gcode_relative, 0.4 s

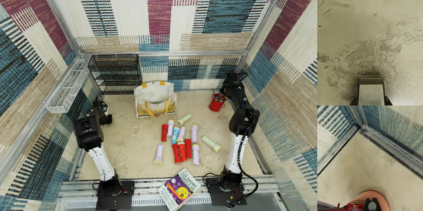R 568 -468 148, 49 -39 -78, -77 -62 -17, 4. L 435 439 14, 31 4 -95, 13 -99 0, 29. Camera -117 58 880, 63 -1 -78, -3 -100 -2

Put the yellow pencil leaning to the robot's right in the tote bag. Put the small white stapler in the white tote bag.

T1 G91 G1 X-0.3 Y-7.6 Z30.0 A-1.6 B-2.4 C-0.8 S0.0
T2 G91 G1 X-8.1 Y-11.5 Z43.0 A-0.2 B0.3 C0.0 S0.0
